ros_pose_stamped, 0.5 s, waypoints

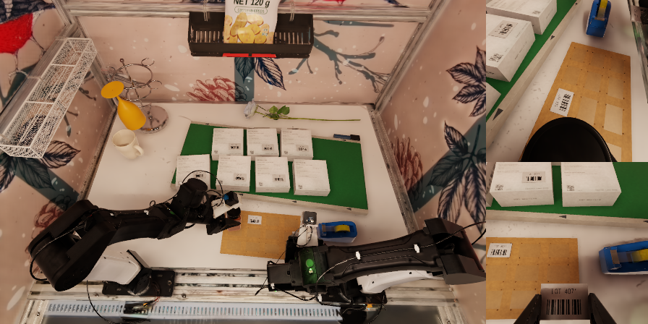R 116 -157 115, 72 -6 -69, -6 -100 2, 44. L 190 36 77, 17 -81 -56, -97 -23 5, 42. Camera -128 10 886, 54 1 -84, 3 -100 1
right_pose: {position: {x: 0.1160, y: -0.1571, z: 0.1155}, orientation: {x: 0.920, y: -0.026, z: 0.391, w: 0.020}}
right_gripper: {position: 0.0438}
left_pose: {position: {x: 0.1897, y: 0.0359, z: 0.0772}, orientation: {x: 0.701, y: -0.537, z: 0.355, w: 0.307}}
left_gripper: {position: 0.0421}

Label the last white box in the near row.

right_pose: {position: {x: 0.1185, y: -0.1566, z: 0.1195}, orientation: {x: 0.915, y: -0.024, z: 0.401, w: 0.017}}
right_gripper: {position: 0.0336}
left_pose: {position: {x: 0.2037, y: 0.0261, z: 0.1187}, orientation: {x: 0.676, y: -0.537, z: 0.403, w: 0.304}}
left_gripper: {position: 0.0004}
